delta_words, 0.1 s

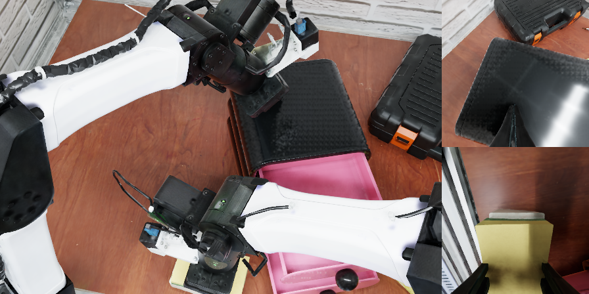R -9 719 219, -12 99 2, 27 2 96, 57. L 94 566 459, 56 79 27, 44 0 -90, 0. Camera 766, 1 84 54, 100 -1 0

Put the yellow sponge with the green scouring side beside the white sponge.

R left 5 down 13 away 4 tipaway 1 cw 1 tipleft 2 close 33 L left 3 down 11 near 3 tipnear 2 tipleft 2
